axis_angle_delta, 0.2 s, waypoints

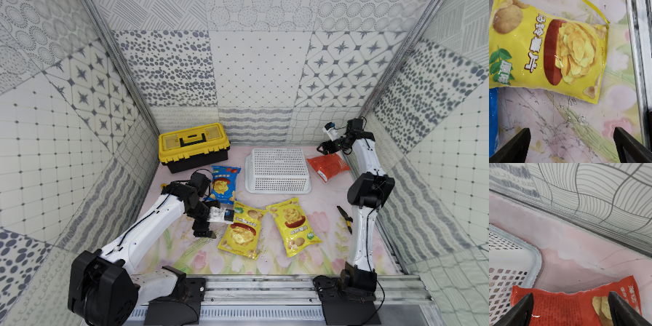R 619 -375 119, 57 30 -77, 44 -90 -3, 74. L 196 169 131, -6 -39 -92, -99 15 1, 86. Camera -41 61 799, 63 0 -78, 0 -100 0

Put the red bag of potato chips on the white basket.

right position: 0.1 -0.4 -0.7; rotation: -0.49 -0.63 0.60 0.6; gripper: 7.3
left position: 0.0 0.0 0.0; rotation: -0.74 0.53 -0.40 0.1; gripper: 8.6
